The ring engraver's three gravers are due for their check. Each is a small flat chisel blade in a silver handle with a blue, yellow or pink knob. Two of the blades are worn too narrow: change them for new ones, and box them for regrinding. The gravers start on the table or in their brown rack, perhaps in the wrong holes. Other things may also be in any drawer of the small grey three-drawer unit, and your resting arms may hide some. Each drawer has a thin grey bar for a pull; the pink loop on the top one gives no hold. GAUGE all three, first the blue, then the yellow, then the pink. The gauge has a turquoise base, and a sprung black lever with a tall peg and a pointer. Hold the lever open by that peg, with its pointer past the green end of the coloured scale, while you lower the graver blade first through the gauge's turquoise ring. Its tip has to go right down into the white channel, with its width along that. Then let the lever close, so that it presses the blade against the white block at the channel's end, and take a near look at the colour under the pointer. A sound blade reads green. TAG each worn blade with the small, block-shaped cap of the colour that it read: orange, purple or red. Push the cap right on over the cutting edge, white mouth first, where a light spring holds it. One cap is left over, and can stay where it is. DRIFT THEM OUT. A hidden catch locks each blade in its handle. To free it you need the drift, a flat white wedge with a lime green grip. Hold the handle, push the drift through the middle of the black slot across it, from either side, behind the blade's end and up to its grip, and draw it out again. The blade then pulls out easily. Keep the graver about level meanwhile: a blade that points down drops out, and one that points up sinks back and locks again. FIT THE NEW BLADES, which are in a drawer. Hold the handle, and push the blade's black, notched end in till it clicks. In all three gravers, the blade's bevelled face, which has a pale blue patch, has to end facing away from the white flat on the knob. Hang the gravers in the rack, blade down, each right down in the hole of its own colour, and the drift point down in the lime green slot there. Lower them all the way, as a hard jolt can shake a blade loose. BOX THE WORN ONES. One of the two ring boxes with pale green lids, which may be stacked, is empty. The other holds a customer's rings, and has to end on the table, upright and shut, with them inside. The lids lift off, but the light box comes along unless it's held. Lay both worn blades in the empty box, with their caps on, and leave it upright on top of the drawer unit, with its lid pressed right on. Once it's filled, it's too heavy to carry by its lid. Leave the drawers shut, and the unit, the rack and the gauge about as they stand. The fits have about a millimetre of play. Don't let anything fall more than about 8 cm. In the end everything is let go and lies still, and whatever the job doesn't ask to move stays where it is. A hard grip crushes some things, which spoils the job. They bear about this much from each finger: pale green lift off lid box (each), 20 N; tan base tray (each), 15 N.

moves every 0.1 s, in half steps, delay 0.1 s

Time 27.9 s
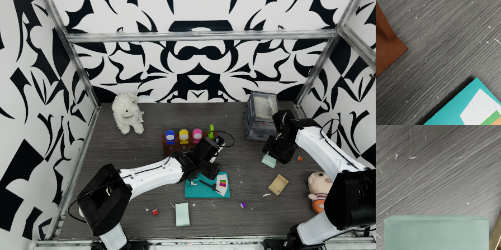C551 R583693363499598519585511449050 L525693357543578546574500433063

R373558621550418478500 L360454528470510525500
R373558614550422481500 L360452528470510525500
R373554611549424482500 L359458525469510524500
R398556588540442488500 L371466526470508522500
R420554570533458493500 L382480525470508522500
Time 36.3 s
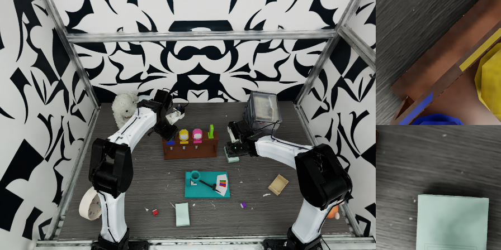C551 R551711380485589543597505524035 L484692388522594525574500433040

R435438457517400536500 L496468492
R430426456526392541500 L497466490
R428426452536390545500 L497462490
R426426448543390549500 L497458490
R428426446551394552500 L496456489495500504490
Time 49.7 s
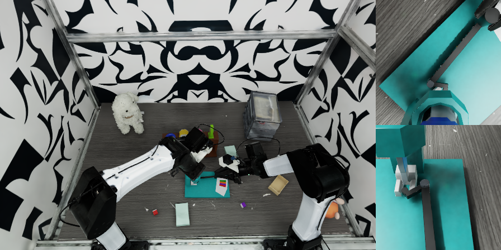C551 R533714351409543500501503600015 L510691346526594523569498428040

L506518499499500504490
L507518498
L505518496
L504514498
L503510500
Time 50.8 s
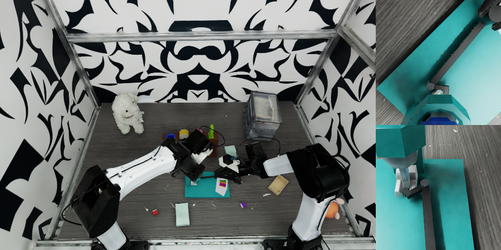C551 R533714351409542500501503600015 L510694346525594523569500428040

L500500500
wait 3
R498500499 L498500499499500502490
R498500496 L498500499499500504490
R497500490 L501498498498500506490
R497500485 L503498500498500506490
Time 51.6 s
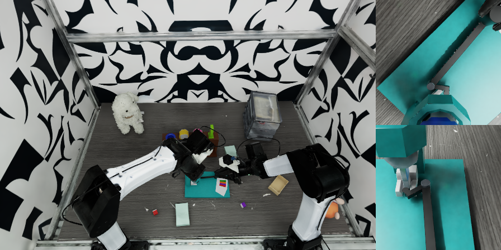C551 R533714351409542500501503600015 L511694346524594523569500428040

R498498483500500500509
R498494486501500498509
R495490491503500500505
R493486492
R494486495504502501510
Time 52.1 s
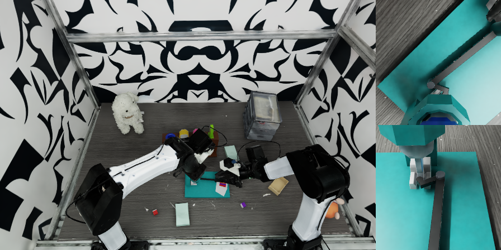C551 R534716348409542499501504600023 L511694346522595522569501428040

R494486495503502500510
R494486495503502500506
R494486495
R494488495504500498513
R495490496504500498513
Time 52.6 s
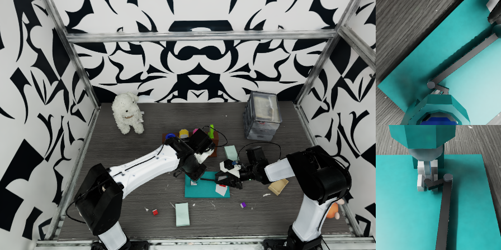C551 R533715346409542499501504600032 L511694346522595522569501428040

R496490495501500498507
R497492490
R508482486500498497500
R517474485
R538468487501496498500
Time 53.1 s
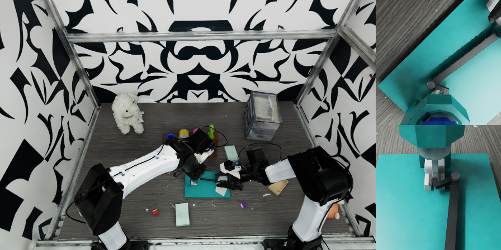C551 R534715345409542498500505600044 L511694346522595522569501428040

R555468487503494500500
R581494490503494500500
R593514494505494504500 L500500500
R584524497503494502500
R566530493499494502500
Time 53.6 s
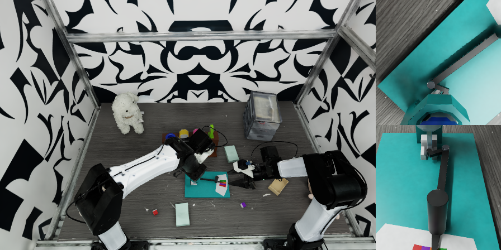C551 R548714346410543502503501600044 L511694346522595522569501428040

R536518490498494503500
R518506494498496503500
R505496494496496505500
R502494497496498505500
R500492497495498504500
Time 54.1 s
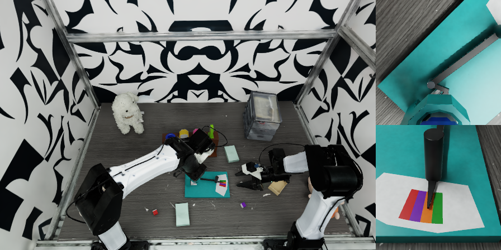C551 R555718346410543502502500600044 L511694346522595522569501428040

R498492496495498504500
R498494496493498502500
R498492499493498502500
R498494499495500504500
R498496496
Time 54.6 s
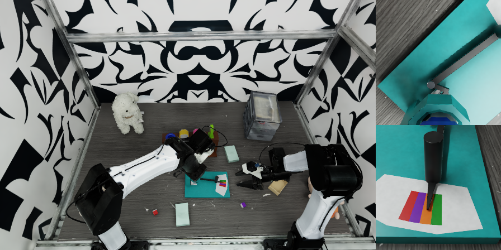C551 R555717347410543501501500600044 L511694346522595522569501428040

R499500494
R501502496
R501502496
hold
hold
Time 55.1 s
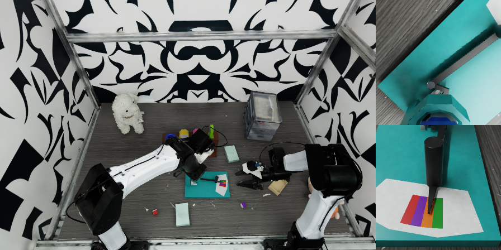C551 R555717346409542500501501600044 L511694346522595522569501428040

hold
L500498500
L501496498
L498490499500500497490
L497484498499500494490
L494478498499500492490
L494472495499502492490
L492462494499500492490
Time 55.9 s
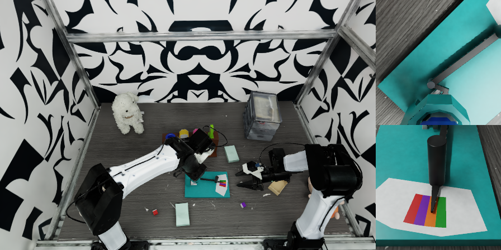C551 R555717346409542500501502600044 L511694346522595522569501428040

L491450493499502494490
L490438490
L490426490500502497490
L487418487
L485418486499500502490
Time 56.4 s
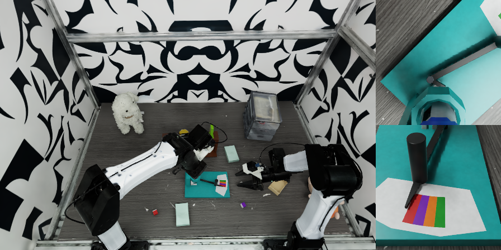C551 R555717346409542500501502600044 L511688346523595521569499428040

L487414485
L487410485499502502490
L485412493
L482420501500504503490
L467442530499506504490
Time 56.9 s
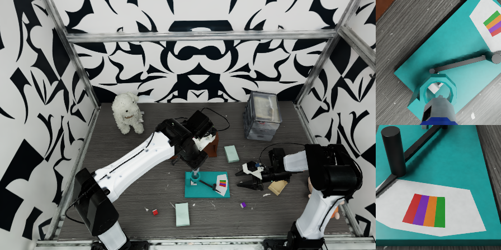C551 R555717346409542500501502600044 L511670346525594523569499428040

L448460561499506504490
L423476592499502504490
L413480605500502503490
L412480606502502501490
L416478605501504498490
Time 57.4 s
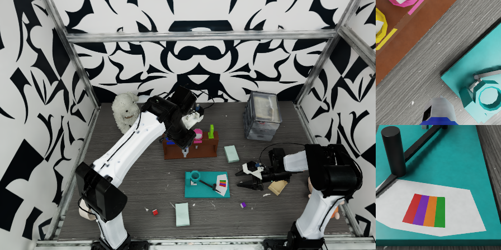C551 R555717346409542500501502600044 L499662363523594525572501430040

L424480601501504498490
L431482596500502497490
L454496573
L472508549497504498490
L494522518493506499490
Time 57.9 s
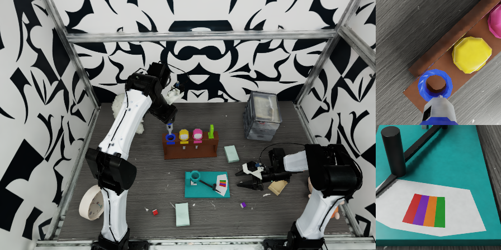C551 R555717346409542500501502600044 L484659386522593529575503434040

L505524504490506500490
L507518501493504499490
L507512501496504499490
L506504499
L504502498
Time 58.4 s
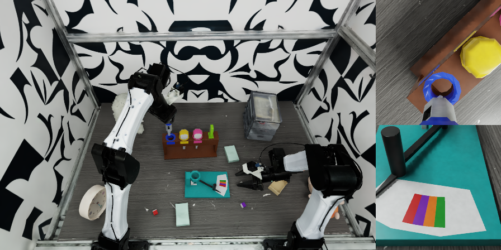C551 R555717346409541500501502600044 L483664388521595525574502433040

L504500498
L504500498
L504500498
L506500499
L506500499
L504500498
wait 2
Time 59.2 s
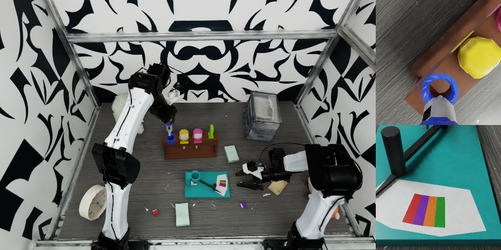C551 R555717346409541500501502600044 L484664388522595524573501432040

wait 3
L499502504501500498490
L497504510502498497490
L500504510
L497508510505498496490
L497510510507498498490
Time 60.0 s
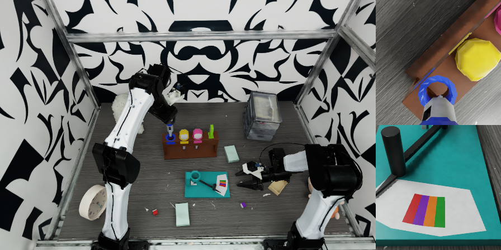C551 R555717346409541500501502600044 L484665388523594524573500431040

L495508509507498498490
L495490509512498497490
L494478508516498495490
L493476502516498495490
L493480502515498497490
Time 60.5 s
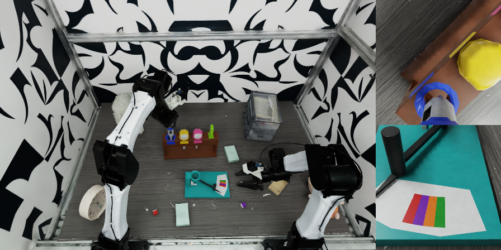C551 R555717346409541500501502600044 L485672388522595521573498431040

L495482506515498497490
L495486506514498495490
L495488504512498497490
L494486501510498497490
L493484499510498497490
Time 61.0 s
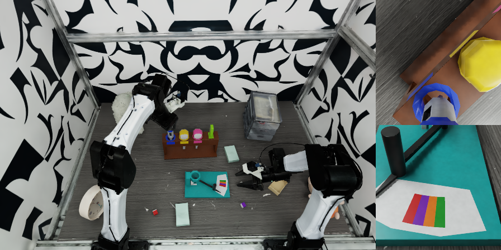C551 R555717346409541500501502600044 L484675388523595523573499431040

L493482499510498497490
L493484499510498497490
L493482502508498499490
L495482504507498498490
L495484504507498498490
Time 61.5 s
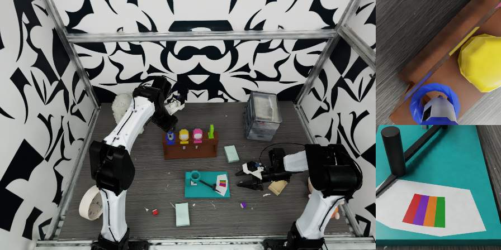C551 R555717346409541500501502600044 L484677387523595523573499431040

L496488505506498499490
L495490506
L495490504
L495490504
L495490504
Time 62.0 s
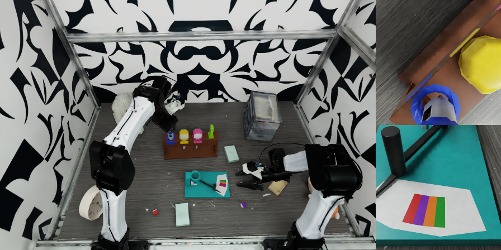C551 R555717346409541500501502600044 L484677388523595523573499431040

L495490504
L495490504
L493490502
L494490501
L494488501
L494488501
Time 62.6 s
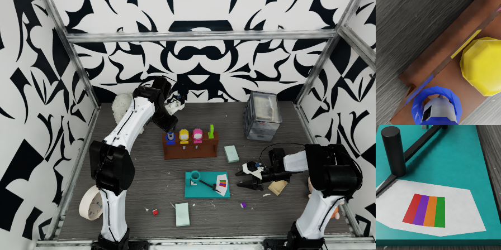C551 R555717346409541500501502600044 L484677388523594524573499431040

L496490502
L497496500
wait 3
L500506500
L502508501497500500490
L502510501
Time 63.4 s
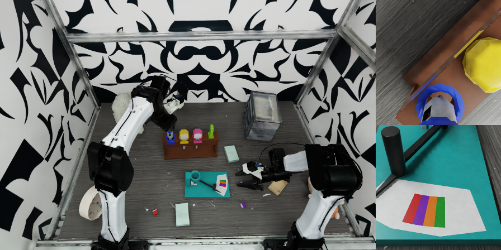C551 R555717346409541500501502600044 L484676388523594525573501432040

L502512501496500502490
L502514504
L502518504
L504520505
L504524505
L506528505
L506532505
L506534502
L508532503
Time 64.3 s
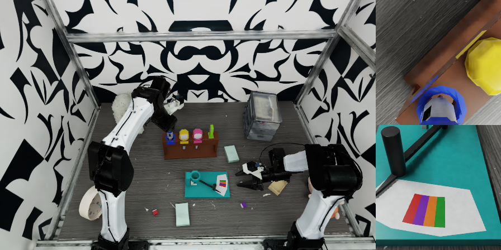C551 R555717346409541500501502600044 L484677388522594525573501432040

L508532503
L506532505
L506530505
L506528505
L506526505
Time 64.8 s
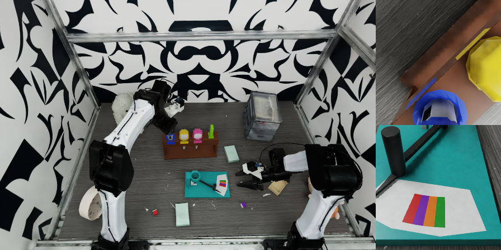C551 R555717346409541500501502600044 L484681388522594524573500432040

L506526505
L506526505
L506524505
L506522505
L506522505
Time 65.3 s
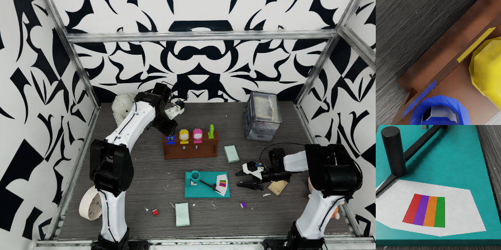C551 R555717346409541500501502600044 L484685388522595523573500432040

L505522504
L505522504
L506520505
L505520504
L505516504
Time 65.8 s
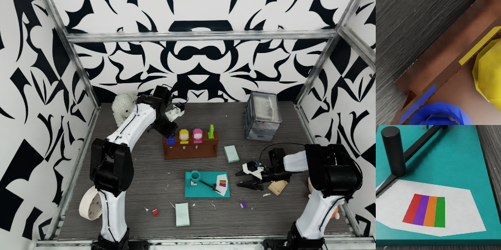C551 R555717346409541500501502600044 L484688388522595523573500432040

L505516504
L505512504
L503512502
L503512502504500498490
L502512501
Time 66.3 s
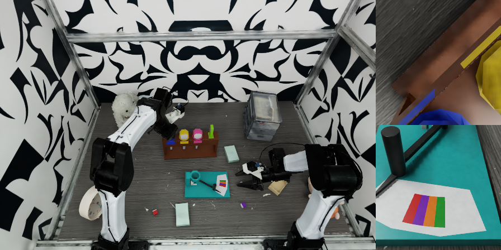C551 R555717346409541500501502600044 L484691388522595523573500432040

L502510501
L502506501
L502506501
L502506501
L500506503
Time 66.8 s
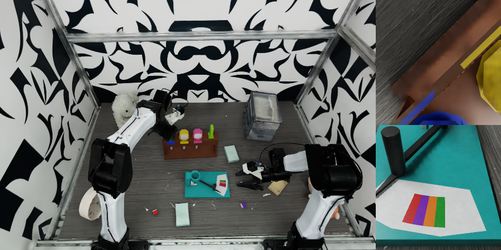C551 R555717346409541500501502600044 L484692388523594525573500432040

L502506501
L502506501
L500506503
L500506503
L502506501
L502506501
L502504501
L500500500
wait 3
L500500500500500500514
hold
hold
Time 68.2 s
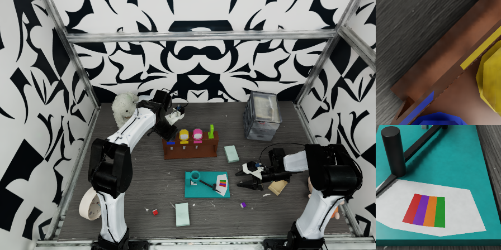C551 R555717346409541500501502600044 L484692388523594525573500432046

L498502496497500500489
L498502493496500502488
L498502493496500502493
L498502493
L496502495
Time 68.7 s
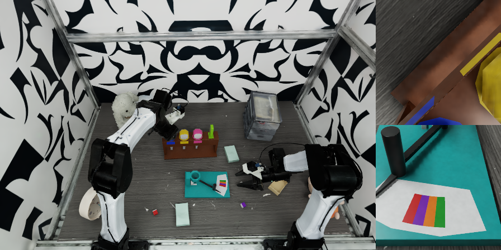C551 R555717346409541500501502600044 L484692389524594526573500432041

L496502495
hold
hold
L500500500500500500513
L502500501500500500513
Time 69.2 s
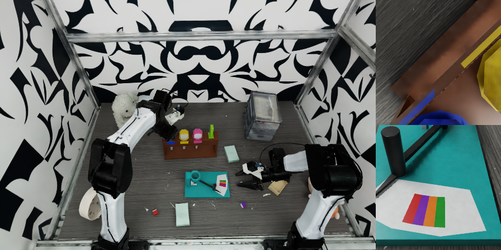C551 R555717346409541500501502600044 L484692388522594525573500432044

L501496498500500500507
L500494497
L498482493498502499500
L496472489
L497450485498506499500
